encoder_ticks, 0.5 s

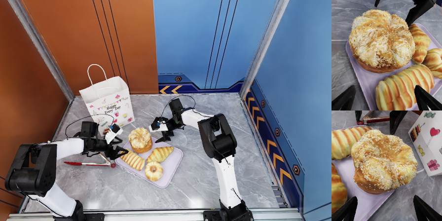R joints 23 127 90 -30 -50 -84, 393 1 71, -6 81 -59, 90 31 32, 85. L joints -3 95 44 -11 48 36, 322 160 69, 27 -76 -59, -83 -49 25, 84. Camera -141 -59 863, 66 0 -75, -2 -100 -1
2312,3496,3068,1709,1474,1089,85,2017,3129,2545,1926,2596,2463,84

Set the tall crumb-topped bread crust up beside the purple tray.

2314,3499,3069,1708,1473,1088,84,2012,3137,2540,1947,2590,2449,84
